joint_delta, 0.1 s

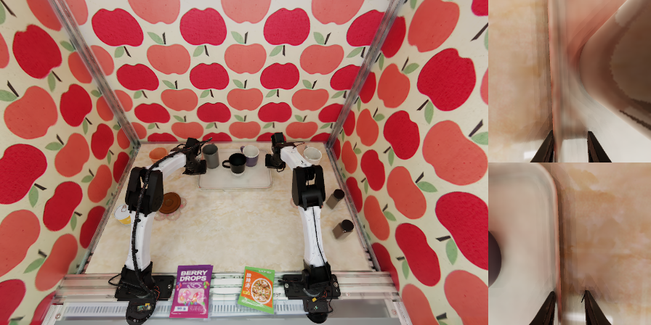R joints 8 140 117 -45 -4 12, 555 -209 17, 36 12 -93, -2 -99 -13, 31. L joints -14 133 106 -41 4 -15, 516 160 17, 34 -16 -93, -2 -99 17, 31. Camera -126 -50 868, 64 -1 -77, -1 -100 1

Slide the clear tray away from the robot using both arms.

R506478523459508504501 L511475509463501510501
